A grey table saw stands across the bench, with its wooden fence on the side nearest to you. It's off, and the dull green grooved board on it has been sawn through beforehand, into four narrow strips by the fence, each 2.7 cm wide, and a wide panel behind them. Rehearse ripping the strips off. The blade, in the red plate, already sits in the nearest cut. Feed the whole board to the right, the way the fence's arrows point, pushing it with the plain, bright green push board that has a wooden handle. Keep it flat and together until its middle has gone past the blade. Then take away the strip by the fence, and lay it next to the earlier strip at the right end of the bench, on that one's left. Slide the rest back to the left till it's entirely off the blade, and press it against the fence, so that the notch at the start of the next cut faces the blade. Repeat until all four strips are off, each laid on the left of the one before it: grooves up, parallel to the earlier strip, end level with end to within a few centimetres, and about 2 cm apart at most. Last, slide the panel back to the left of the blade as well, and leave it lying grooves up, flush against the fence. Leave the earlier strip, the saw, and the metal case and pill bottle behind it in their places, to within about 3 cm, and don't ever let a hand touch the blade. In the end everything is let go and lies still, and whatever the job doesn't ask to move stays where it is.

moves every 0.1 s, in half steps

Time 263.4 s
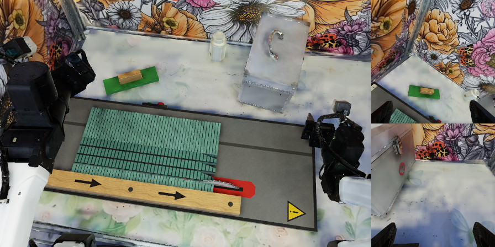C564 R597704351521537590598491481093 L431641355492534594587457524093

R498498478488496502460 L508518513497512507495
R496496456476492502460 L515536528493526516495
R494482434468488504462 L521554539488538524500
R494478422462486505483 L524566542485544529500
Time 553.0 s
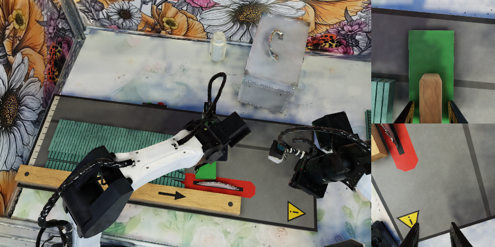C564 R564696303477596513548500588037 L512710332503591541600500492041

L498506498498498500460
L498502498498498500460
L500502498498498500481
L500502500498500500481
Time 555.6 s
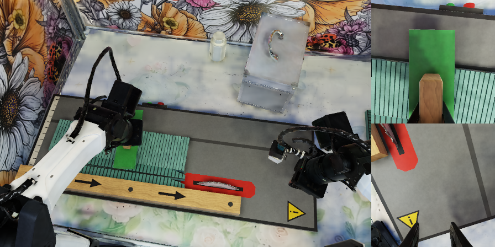C564 R564696303477596513548500588037 L456700337500595532600503494020

L439458531521518490490
L439458531521518490490
L439458533521518492490
L438460538521518492490
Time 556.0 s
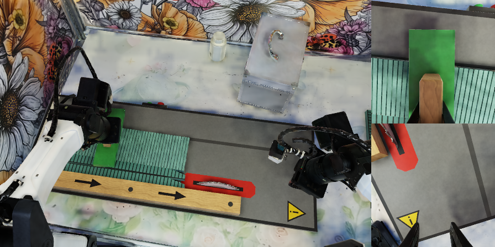C564 R564696303477596513548500588037 L442701339501595531600501493020

L438464540521518492490
L436464540521518492490
L434466542519518494490
L434468542519518494490
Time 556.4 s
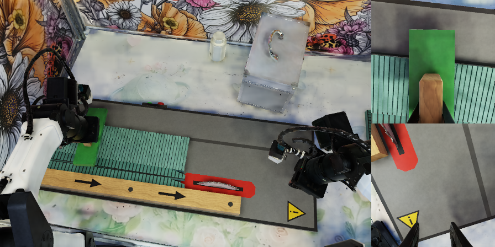C564 R564696303477596513548500588037 L428702340502595530600500493020

L435462546519518494490
L434454549521518494490
L432450549523518494490
L431454545524518496490
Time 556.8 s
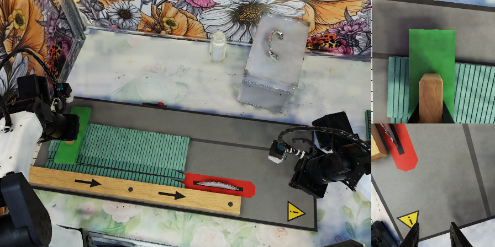C564 R564696303477596513548500588037 L415702342504595530600498492020

L430456541522518496490
L430458541520518496490
L429456543522518496490
L427456546522516498490
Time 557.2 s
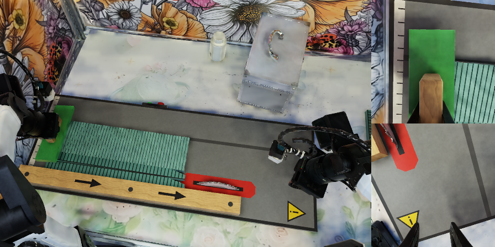C564 R564696303477596513548500588037 L402703344506595530600497491020

L431456543522516500490
L450456539522516500490
L463462541525516504490
L471466542525514504490
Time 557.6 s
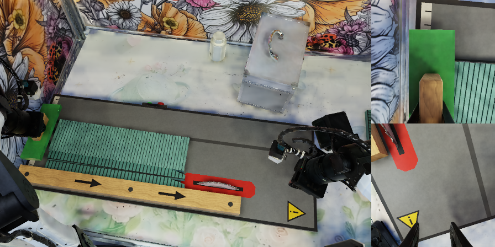C564 R564696303477596513548500588037 L393704345505595530599498489020

L472468546527512505490
L472466548529510505490
L478464547529510505490
L483466544527508503490
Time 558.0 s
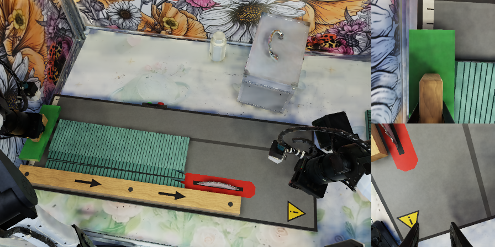C564 R564696303477596513548500588037 L391706345506595530599498487020

L483472542527506503490
L485478539527506501490
L484484535525506502490
L487486531522506500490
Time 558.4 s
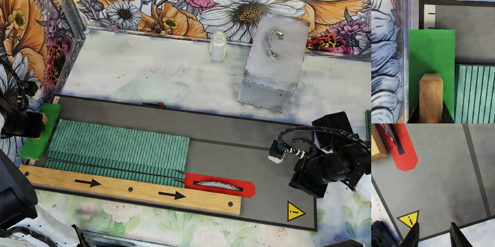C564 R564696303477596513548500588037 L391706347505594532599500486020

L489484526520506500490
L488482524520504498490
L490480524518504499490
L490478522518504499490
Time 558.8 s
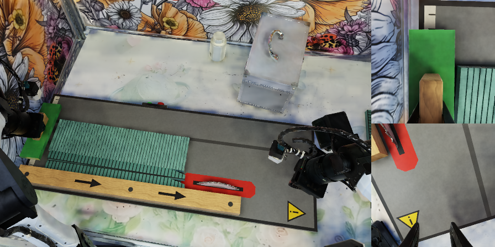C564 R564696303477596513548500588037 L391707347505594533599500486020

L490478522518504499490
L490478522518504499490
L489478520516504499490
L487480519514502499490
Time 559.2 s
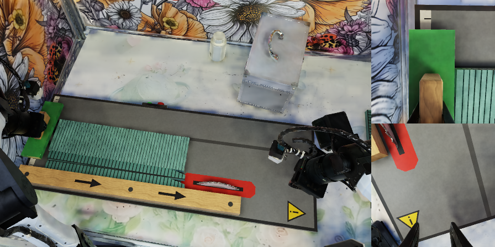C564 R564696303477596513548500588037 L392707348507593535599498483020

L483480517513500502490
L480482514511498504490
L478482512511496504490
L476484512509496504490
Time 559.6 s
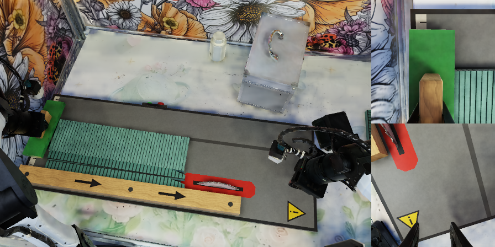C564 R564696303477596513548500588037 L393707349510593536598497482020

L476484512509496506490
L475484511509496506490
L477484510507496507490
L477484510507496507490
L477486510507496507490
L477486510507496507490
L479486510507496507490
L479486510507496507490
L479486510507496505490
L479486510507496505490
L479486510507496507490
L477486510507496507490
L479486510507496507490
L483482509511494514490
L487478506512494524490
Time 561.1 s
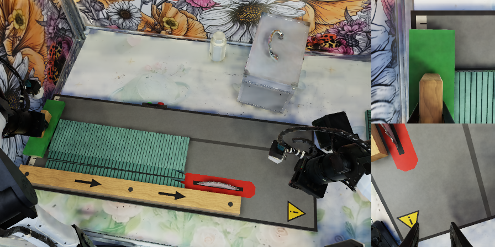C564 R564696303477596513548500588037 L392706349508592539598499482020

L492480501512494524490
L500500500500500500490
L500500500
L502500500
L504500499
L506502497
L508502497
L500498502
L502498502
L495494507
L488490512
L481486518
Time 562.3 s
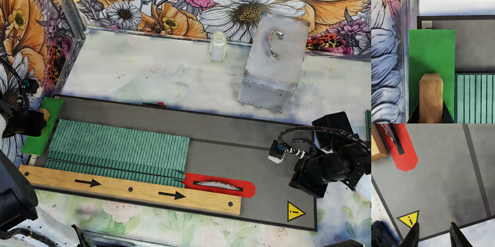C564 R564696303477596513548500588037 L392706350507592540598500482020

L472482525
L472484527
L471486534507500505490
L466488535507498505490
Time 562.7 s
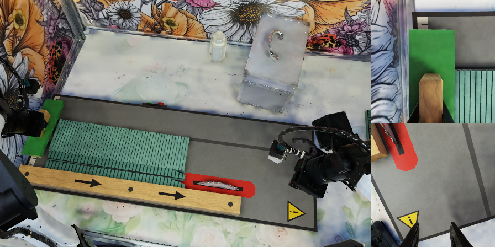C564 R564696303477596513548500588037 L393705349509592537598498481020

L468488534507498505490
L468488534507498505490
L466488537509498506490
L466488539509498506490
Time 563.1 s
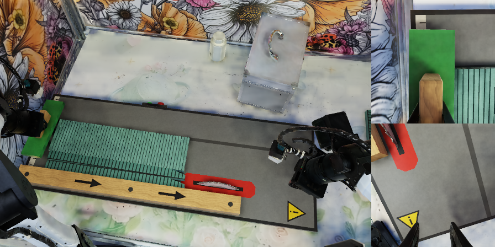C564 R564696303477596513548500588037 L393705348510593536598497481020

L466488539509498506490
L472486538511498506490
L476482537511496506490
L480482536511496506490
L484480533511496506490
L488480533511498506490
L490480532509498506490
L494482534509498506490
L498482533509498506490
L497482531509498506490
L500500500500500500490
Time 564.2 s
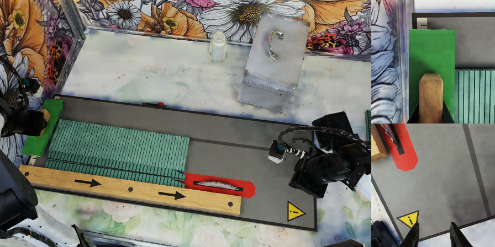C564 R564696303477596513548500588037 L393705349509592537598498481020

hold
L490502502
L490502502
L513482502501500508490
L551448499507496519490
L570432495511494526490
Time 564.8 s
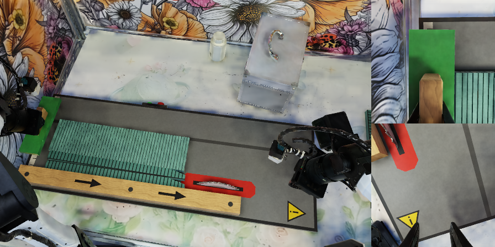C564 R564696303477596513548500588037 L390701350502590543599505485020

L577444488506496519490
L588488478489504504490
L584542473474508492490
L579566463466508490490
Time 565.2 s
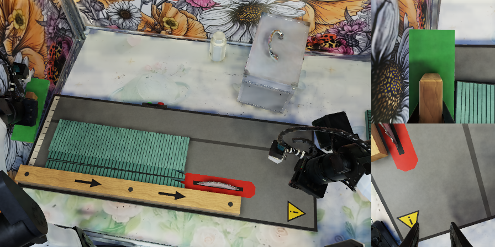C564 R564696303477596513548500588037 L391688353491583555598517490020

L579566463466510490490
L579564465468510490490
L574556468470512489490
L562542473474510490490
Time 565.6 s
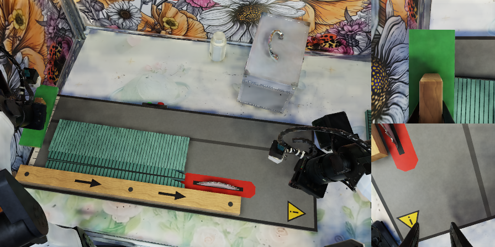C564 R564696303477596513548500588037 L396693351493587549598514488020

L542528476480508491490
L525516479487504494490
L513510483491502496490
L508506488493502497490
